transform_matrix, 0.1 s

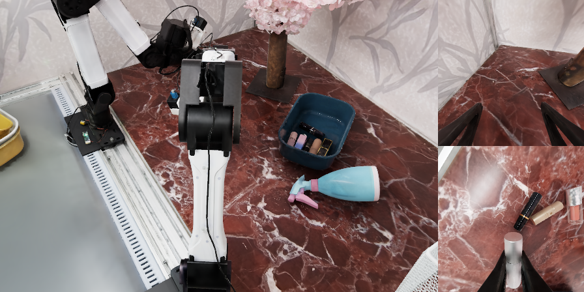R 218 64 64, -5 22 -97, 74 66 11, 21. L 379 353 90, 86 30 -40, 32 -95 -3, 93. Camera -127 -553 738, 36 59 -72, 85 -52 0
right matrix: -0.668 0.742 -0.052 0.218 0.718 0.661 0.218 0.064 0.196 0.109 -0.975 0.064; gripper: 0.021
left matrix: 0.389 0.319 0.864 0.379 0.107 -0.947 0.302 0.353 0.915 -0.025 -0.402 0.090; gripper: 0.093

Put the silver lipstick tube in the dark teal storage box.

right matrix: -0.674 0.738 -0.018 0.223 0.715 0.659 0.234 0.063 0.185 0.145 -0.972 0.070; gripper: 0.000
left matrix: 0.388 0.320 0.864 0.379 0.106 -0.947 0.303 0.353 0.915 -0.026 -0.402 0.090
